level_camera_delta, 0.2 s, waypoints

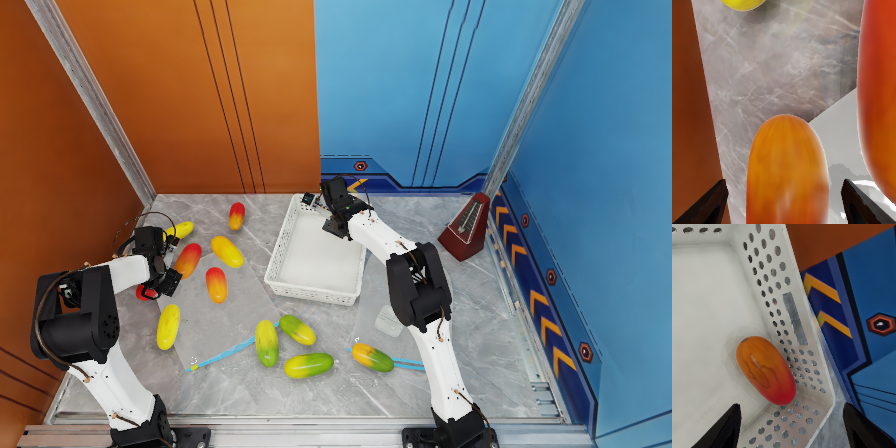R 23 772 706, 1 69 72, 43 -66 62, 74. L -500 852 528, -43 83 36, 85 50 -14, 84. Camera 890, 1 76 65, 100 -1 0

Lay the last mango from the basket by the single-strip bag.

R503508500496493490510 L515469492500499500501
